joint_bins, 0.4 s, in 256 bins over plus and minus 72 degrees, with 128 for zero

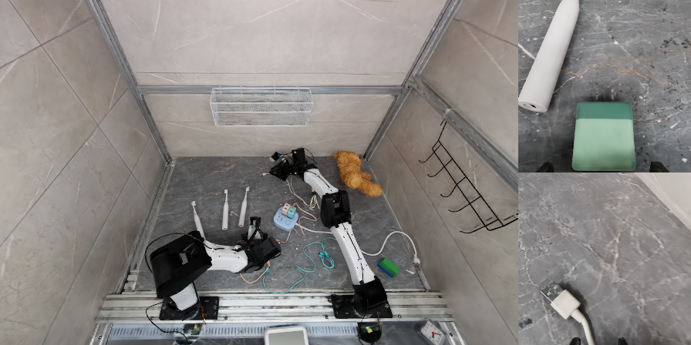R joints 16 165 147 -24 -39 -31, 626 -17 27, 38 77 -52, 90 -44 1, 22. L joints -62 94 36 -1 -47 -51, 257 79 40, 80 4 -60, 5 -100 -1, 57. Camera -121 67 886, 65 -1 -76, -1 -100 1

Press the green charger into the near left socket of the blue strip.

128 128 128 128 128 128 58 129 131 128 132 128 129 155
